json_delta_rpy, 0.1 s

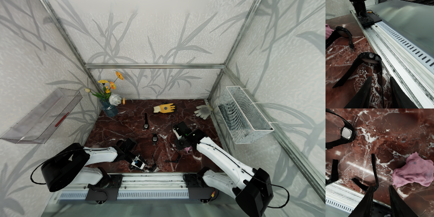R 198 -174 127, 25 14 -96, 43 -90 -2, 31. L 77 67 32, -37 -76 -52, -87 48 -8, 36. Camera -53 -58 800, 64 0 -77, 0 -100 0

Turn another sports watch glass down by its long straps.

{"left": {"grip": 0.40}}
